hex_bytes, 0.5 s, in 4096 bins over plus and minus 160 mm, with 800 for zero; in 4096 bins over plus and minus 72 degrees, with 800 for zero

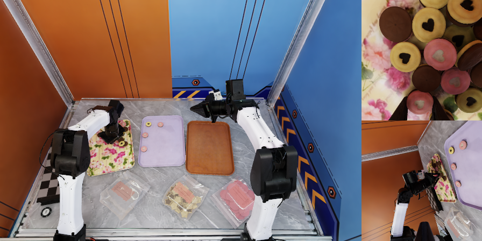R 49 622 586, -87 38 32, 32 92 -23, 0. L -339 863 598, -19 97 14, 65 2 76, 29. Camera 881, 0 77 64, 100 1 0

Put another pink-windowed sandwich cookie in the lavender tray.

800800800800800800FFF8508056C7803801800B58
